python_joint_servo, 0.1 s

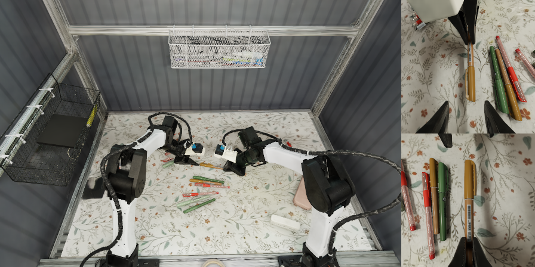R joints 24 111 73 -27 -27 -43, 363 -53 52, 14 57 -81, 96 -28 -3, 10. L joints -15 122 91 -45 49 91, 396 70 78, -5 -75 -66, -94 26 -23, 46. Camera -134 61 877, 64 -1 -77, -2 -100 -1
right.servo_j([0.415, 1.932, 1.266, -0.480, -0.468, -0.747])
right.gripper.move(0.010)
left.servo_j([-0.260, 2.128, 1.585, -0.794, 0.847, 1.580])
left.gripper.move(0.046)

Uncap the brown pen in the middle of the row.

right.servo_j([0.408, 1.888, 1.281, -0.510, -0.507, -0.770])
right.gripper.move(0.006)
left.servo_j([-0.289, 2.112, 1.541, -0.717, 0.834, 1.522])
